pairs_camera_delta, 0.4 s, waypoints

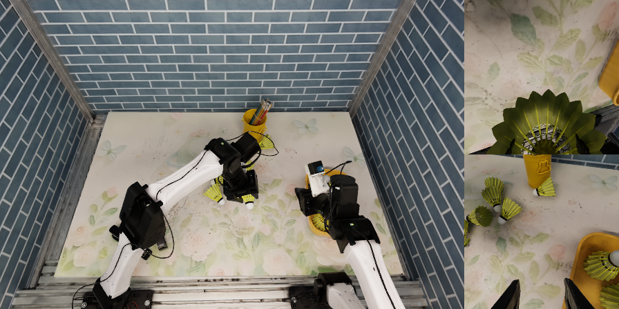R 221 108 839, -27 -26 93, 95 -23 21, 43. L 53 136 878, 37 62 69, 93 -27 -25, 48. Camera 926, 1 -57 -82

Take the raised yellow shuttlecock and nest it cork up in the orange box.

R: position x=-46 y=+5 z=-28 rotation rx=+15.8 ry=-11.0 rz=-8.8 grip=+1 | L: position x=+16 y=-28 z=-14 rotation rx=-14.4 ry=-1.9 rz=-18.1 grip=-7
